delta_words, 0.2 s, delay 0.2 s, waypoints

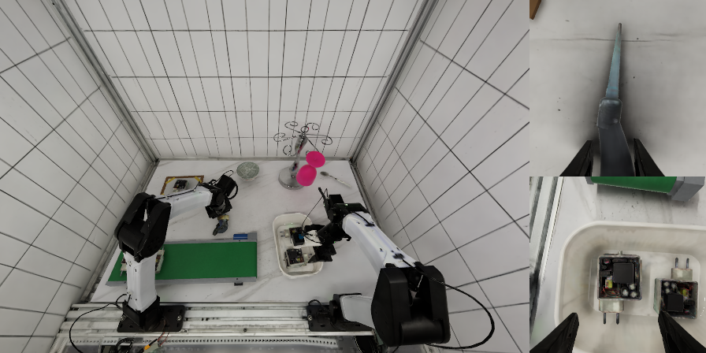R 152 698 248, -47 88 -9, -17 1 99, 78. L -212 783 455, -16 94 30, 88 0 47, 34. Camera 800, 0 76 65, 100 0 0

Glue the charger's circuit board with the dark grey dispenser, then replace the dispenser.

R right 0 tipaway 0 open 1 L down 3 near 1 tipaway 1 tipleft 1 open 20
